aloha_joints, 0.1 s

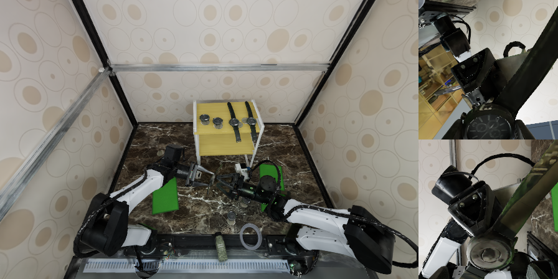R joints 50 66 21 44 -21 89, 191 6 233, 33 94 -2, -2 -2 -100, 66. L joints -21 77 44 -10 78 -107, 207 47 229, -21 -97 -14, 84 -25 48, 44. Camera -119 53 876, 64 0 -77, 0 -100 1
[-0.372, 1.347, 0.775, -0.182, 1.357, -1.876, 0.47, 0.871, 1.149, 0.362, 0.773, -0.373, 1.561, 0.70]

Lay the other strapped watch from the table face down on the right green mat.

[-0.372, 1.347, 0.775, -0.182, 1.357, -1.876, 0.41, 0.882, 1.203, 0.381, 0.809, -0.361, 1.569, 0.70]
